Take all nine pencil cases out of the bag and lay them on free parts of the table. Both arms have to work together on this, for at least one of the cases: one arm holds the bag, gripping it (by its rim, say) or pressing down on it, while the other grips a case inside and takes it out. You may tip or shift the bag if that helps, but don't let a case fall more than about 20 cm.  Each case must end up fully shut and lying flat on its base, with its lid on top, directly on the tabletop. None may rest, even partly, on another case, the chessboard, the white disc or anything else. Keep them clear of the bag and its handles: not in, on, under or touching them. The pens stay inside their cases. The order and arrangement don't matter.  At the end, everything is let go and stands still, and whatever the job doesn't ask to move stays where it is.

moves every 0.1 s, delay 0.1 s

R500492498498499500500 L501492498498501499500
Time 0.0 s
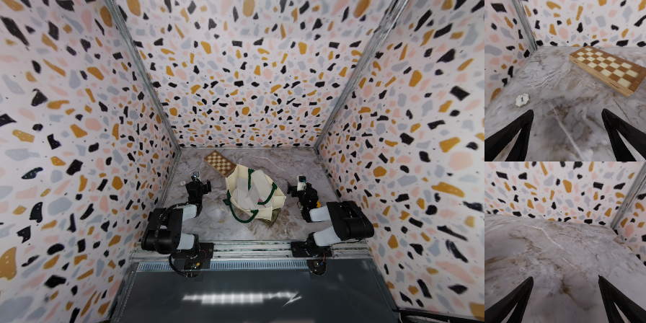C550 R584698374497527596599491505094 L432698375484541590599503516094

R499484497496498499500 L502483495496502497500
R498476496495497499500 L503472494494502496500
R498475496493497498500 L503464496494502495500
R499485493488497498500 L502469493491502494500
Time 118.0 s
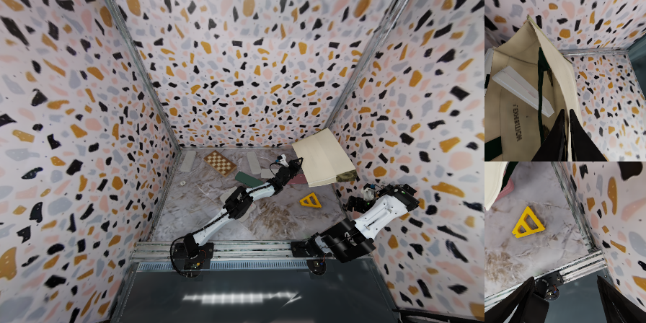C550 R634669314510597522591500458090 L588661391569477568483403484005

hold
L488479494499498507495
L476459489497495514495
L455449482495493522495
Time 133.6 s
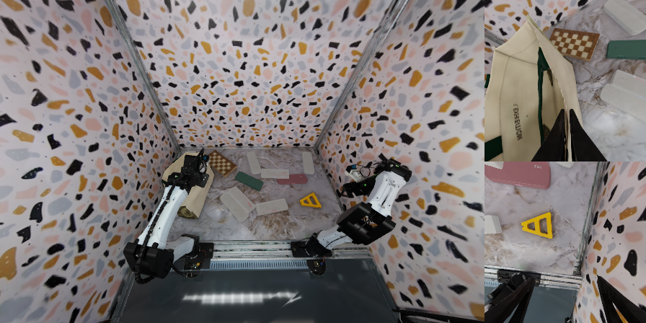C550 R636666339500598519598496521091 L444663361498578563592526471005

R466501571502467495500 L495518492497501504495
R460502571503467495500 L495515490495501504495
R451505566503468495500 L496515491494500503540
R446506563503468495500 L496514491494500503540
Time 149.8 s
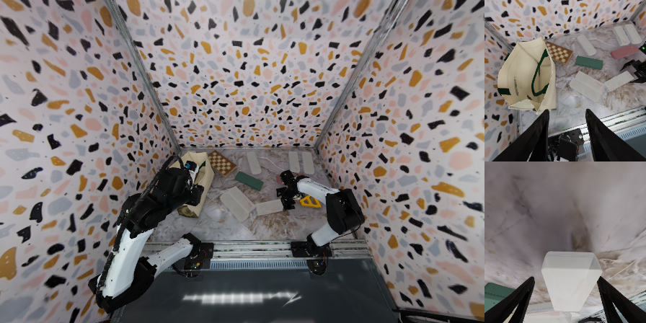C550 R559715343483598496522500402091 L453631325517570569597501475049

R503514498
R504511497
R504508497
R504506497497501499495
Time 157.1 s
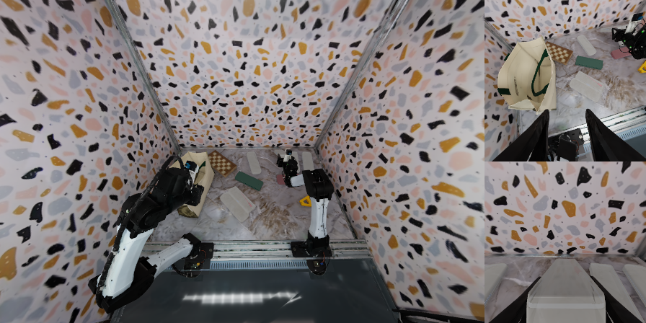C550 R575695429501513599600499499069 L453630325517570569597501475049

R498540477467501500500
R498542478467501500500
R498539481468501500500
R498532486471501501500
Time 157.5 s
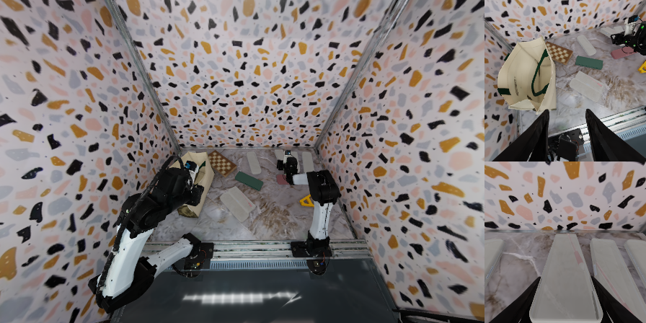C550 R575705423502543590600498498069 L453630325517570569597501475049

R497526489473500501500
R497524490473500501500
R498527489472500501500
R498526489479500501500
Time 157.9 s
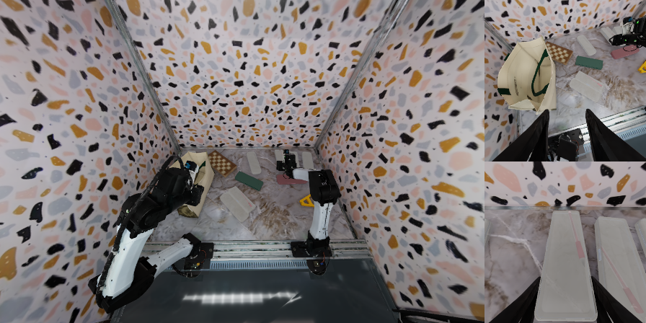C550 R575710421503565576600497498069 L453630325517570569597501475049

R499529487484500501500
R499527487489500501500
R499519493493500501500
R499513498497500501500
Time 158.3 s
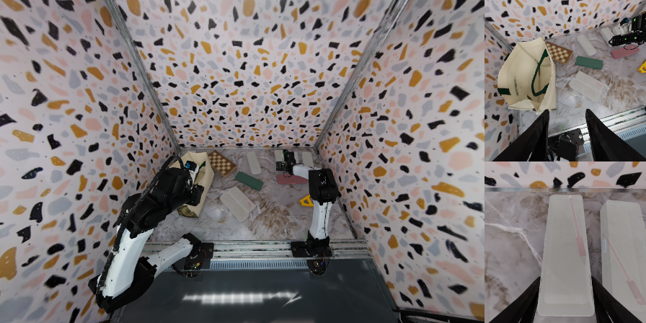C550 R574714418503575566600497499069 L453630325517570569597501475049

R498511500
R498509501
R499505501
R500505501
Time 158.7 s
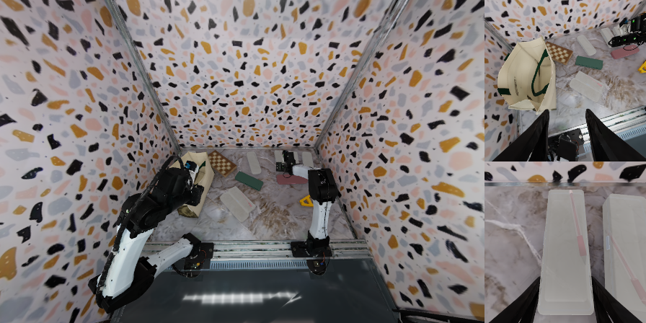C550 R574716418503576565600498498069 L453630325517570569597501475049

R500505500
R499505500
R500505500499500500523
R500505500499500500523
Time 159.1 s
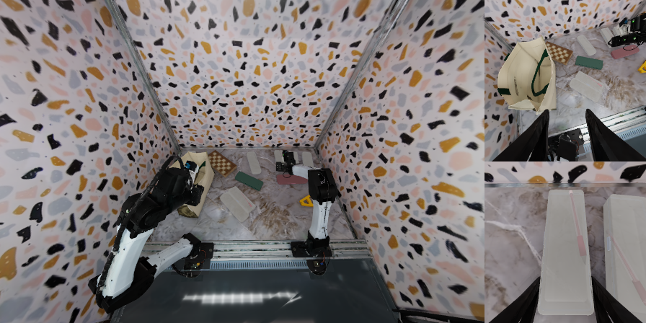C550 R574716418502576565600498498073 L453630325517570569597501475049

R501500501501500500514
R500492502
R500492502
R500492502
R498470496
R495447491502499500500
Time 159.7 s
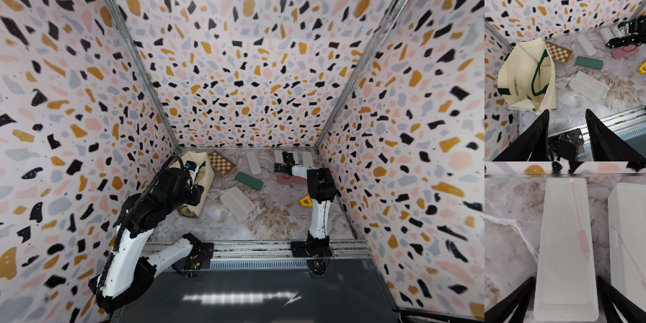C550 R574719417502578563600499498091 L453630325517570569597501475049

R469440485498494500500
R441437485497489501500
R416449482495484501500
R409466473491482501500
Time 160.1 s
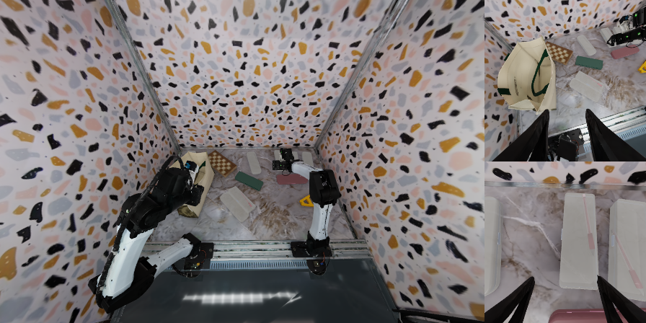C550 R564706414498580561600498506091 L453630325517570569597501475049

R416476462487484500500
R423479458486485499500
R428483451486486498500
R430489444485485497500
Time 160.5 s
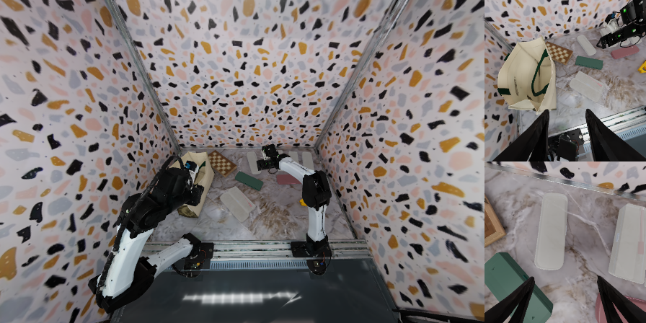C550 R534696405486584552596500527091 L453630325517570569597501475049

R435490436484485495500
R438488434485485495500
R445485429485486494500
R450484425486486493500
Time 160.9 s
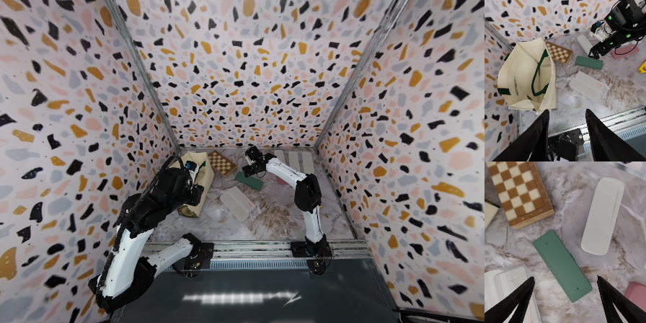C550 R511692387480591537589501546091 L453630325517570569597501475049

R458484420486486491500
R464484416486486490500
R473483413486486489500
R479483411487486488500
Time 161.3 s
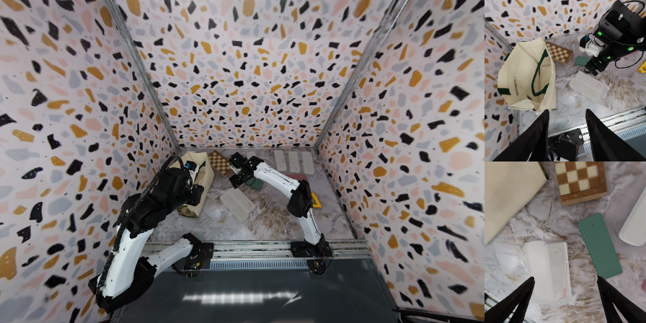C550 R493686363480595523579501562091 L453630325517570569597501475049

R493489437490492490500
R503496465493497493500
R510501488496501495500
R510501501498504497500
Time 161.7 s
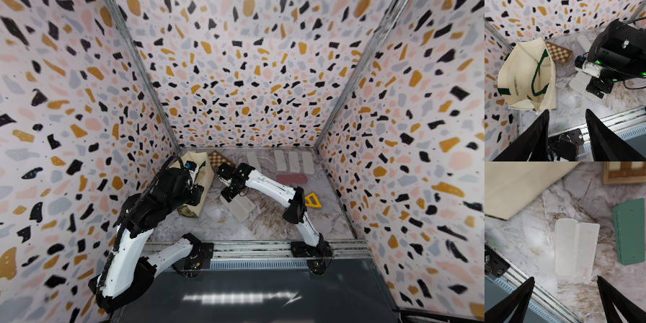C550 R487682343484598513570502571091 L453630325517570569597501475049

R507500501499503498500
R505500501499503498500
R504500501
R502499501
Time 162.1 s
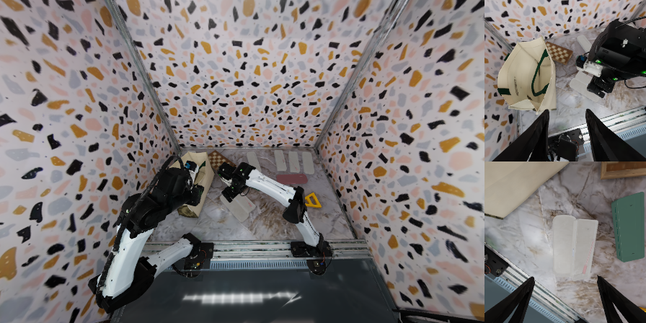C550 R488682343486598512571502570091 L453630325517570569597501475049

R500498502
R499498502
R499498502
hold
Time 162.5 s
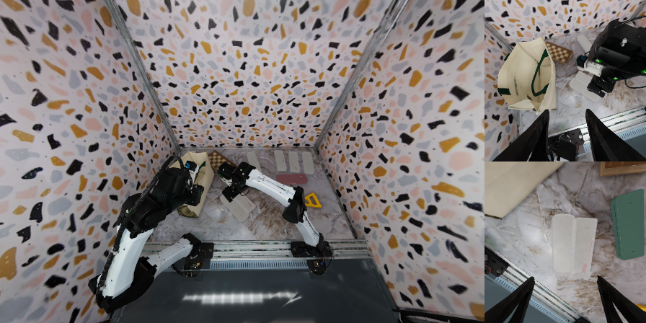C550 R489682343487598512572502569091 L453630325517570569597501475049

hold
hold
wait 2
R505513505498500504500
R511526509496500508500
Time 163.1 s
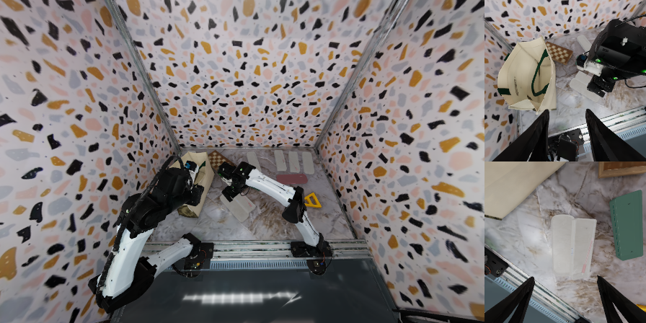C550 R489682344487598512573501569091 L453630325517570569597501475049

R516534512495500511500
R509523516497500518500
R496507515500498521500
R491506514501497523500
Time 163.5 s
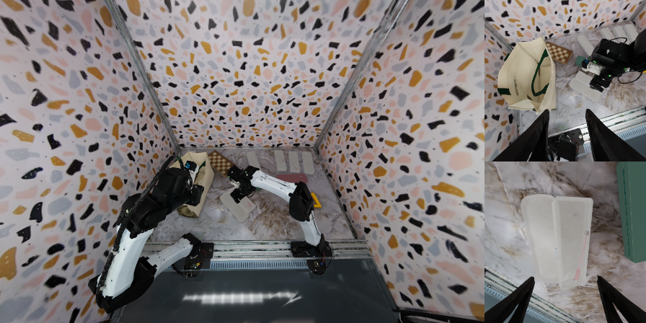C550 R499699347489599503576506564091 L453630325517570569597501475049

R492511512500497522500
R496515509499497520500
R494507508500497517500
R488502505502496515500
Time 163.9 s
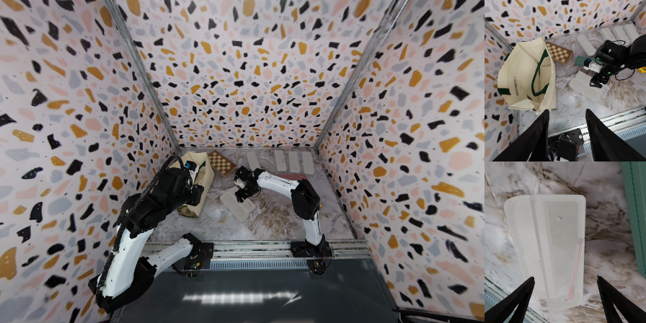C550 R503709351477597500576518562091 L453630325517570569597501475049

R484498501503495514500
R486501498503496511500
R489498497502496509500
R489497497502497508500
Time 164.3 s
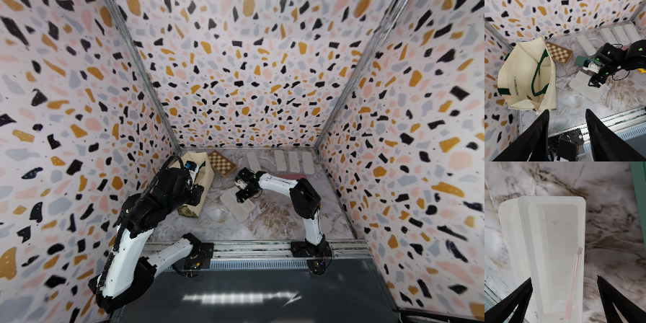C550 R501713352470595500575523562091 L453630325517570569597501475049

R490498497502497507500
R491501495501497506500
R492502494500497505500
R491503493500497505500
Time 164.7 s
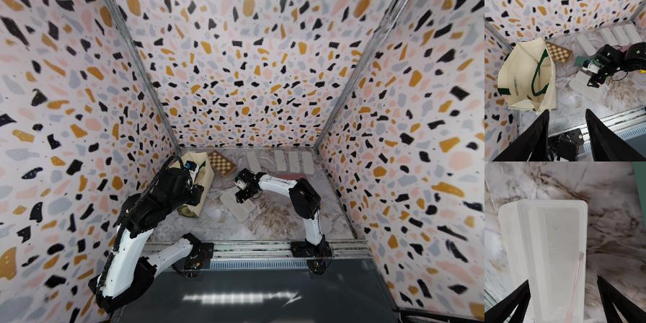C550 R500714352468595502574524563091 L453630325517570569597501475049

R492505492500497504500
R493506492499497503500
R494504493499498503500
R494503493499498503500
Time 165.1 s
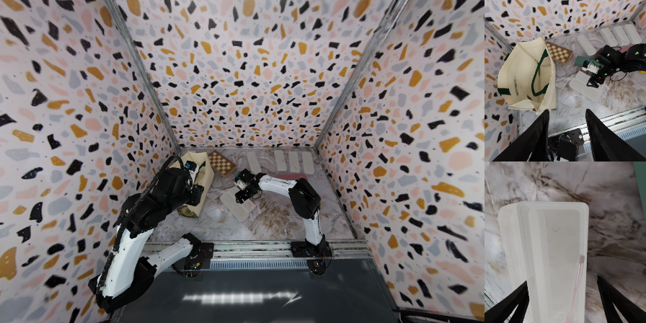C550 R500715353466594503573524563091 L453630325517570569597501475049

R495503492499498503495
R495503492499498502495
R496503491498498502494
R496501492499498502494
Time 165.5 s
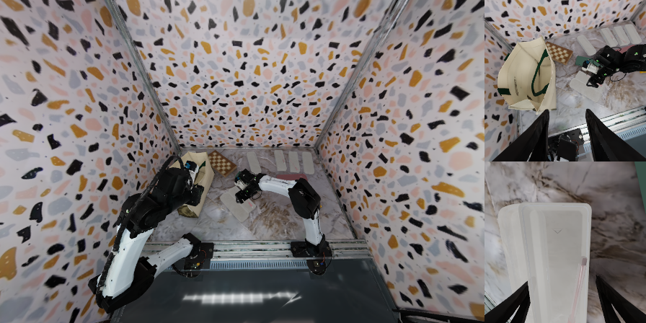C550 R499716353466594503573525563086 L453630325517570569597501475049

R496500494499498502494
R497498497500499502494
R498498497499499501494
R499498498500499500494
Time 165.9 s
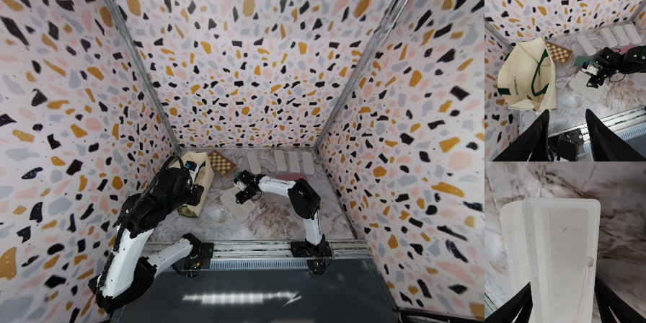C550 R498716352464593501572527564078 L453630325517570569597501475049

R500498498500499500494
R501498500500500500494
R502498501500500500494
R502498501500500500494
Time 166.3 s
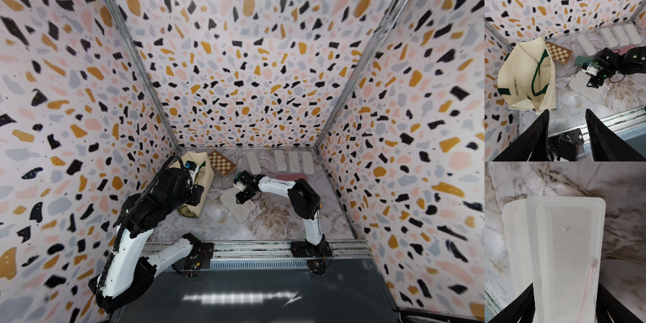C550 R498716351464593501571527565070 L453630325517570569597501475049

R502498501500500500495
R502498501500500500495
R501498501500500500507
R501498501
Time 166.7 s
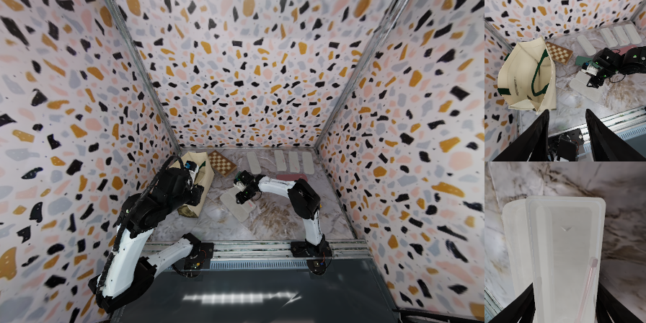C550 R498716351464593501571527565070 L453630325517570569597501475049

hold
hold
hold
hold
R499498501
R499498501
R499498501
R499498500
R499498501
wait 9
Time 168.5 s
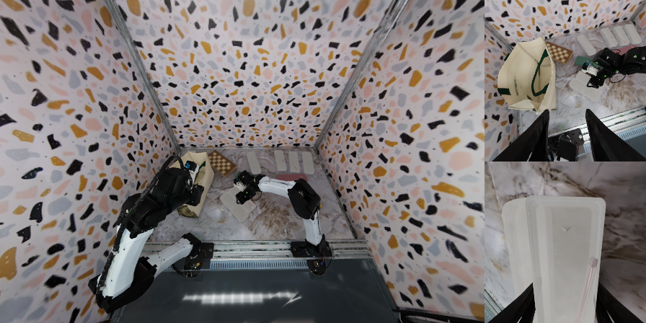C550 R498716350464593500571527565070 L453630325517570569597501475049

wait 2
R499484500
R499469501
R501455505502502500500
R504448509503503500500
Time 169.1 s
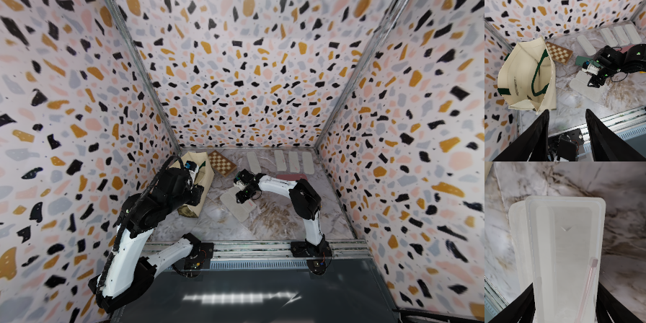C550 R498711351464593500571527565070 L453630325517570569597501475049

R521455529505509495500
R538466548507516491500
R552476566510522487500
R558482572511524485500
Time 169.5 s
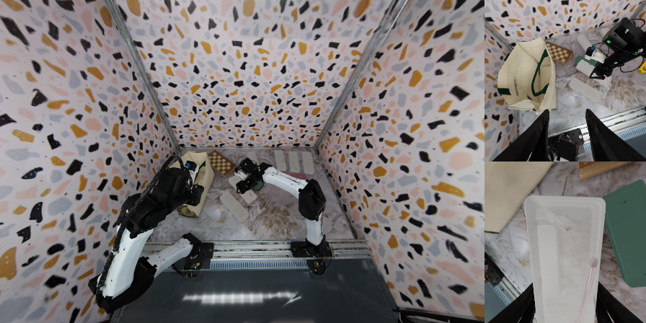C550 R501694360463593510576524561070 L453630325517570569597501475049

R555488572511524485500 L506506505498507506500
R552496573510523486500 L513511510496514511500
R554510573508522487500 L519517514494520516507
R556517575507522489500 L523521517493524518507
